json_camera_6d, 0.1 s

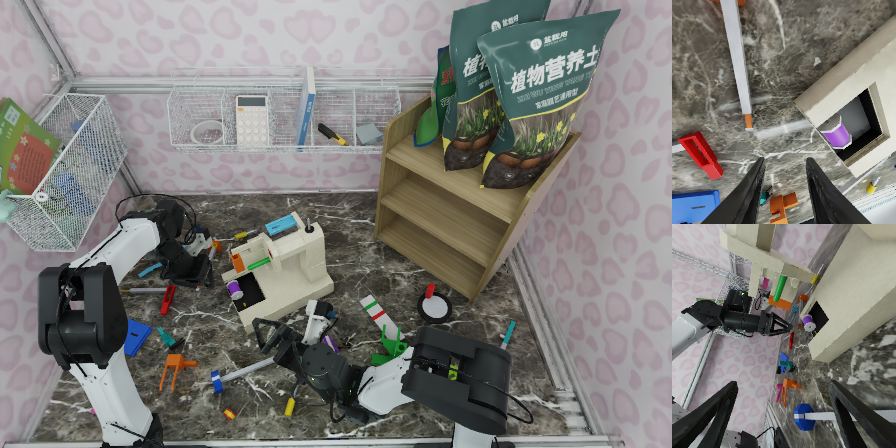R -137 219 796, -72 -42 55, 33 49 81, 94. L -328 148 939, 23 60 76, 96 -2 -27, 40. Camera 879, -1 -64 -77
{"right": {"position": [-0.137, 0.219, 0.796], "rotation": [0.608, -0.765, 0.214, 0.332, 0.490, 0.806], "gripper": 0.094}, "left": {"position": [-0.328, 0.148, 0.939], "rotation": [0.143, -0.798, 0.586, 0.963, -0.025, -0.268], "gripper": 0.040}}

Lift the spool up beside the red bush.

{"right": {"position": [-0.137, 0.219, 0.796], "rotation": [0.607, -0.765, 0.214, 0.332, 0.489, 0.806], "gripper": 0.094}, "left": {"position": [-0.309, 0.145, 0.938], "rotation": [-0.051, -0.773, 0.632, 0.947, -0.239, -0.216], "gripper": 0.040}}
